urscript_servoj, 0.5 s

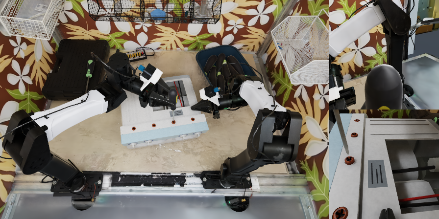R joints -5 90 61 -74 -67 -106, 245 -171 180, -2 93 -37, 100 3 3, 0. L joints -41 91 68 27 76 0, 187 -75 339, -46 -89 0, -89 46 -3, 27. Camera -113 -36 834, 48 -2 -88, -2 -100 1
servoj([-0.0926, 1.5642, 1.0639, -1.2976, -1.1766, -1.8562]) # right
rq_move(255) # right
servoj([-0.7160, 1.5926, 1.1799, 0.4680, 1.3270, -0.0068]) # left
rq_move(182) # left

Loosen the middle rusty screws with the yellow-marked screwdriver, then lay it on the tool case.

servoj([-0.0927, 1.5708, 1.0391, -1.2893, -1.1060, -1.8567]) # right
servoj([-0.7140, 1.6303, 1.1497, 0.5055, 1.3541, -0.0269]) # left
rq_move(255) # left
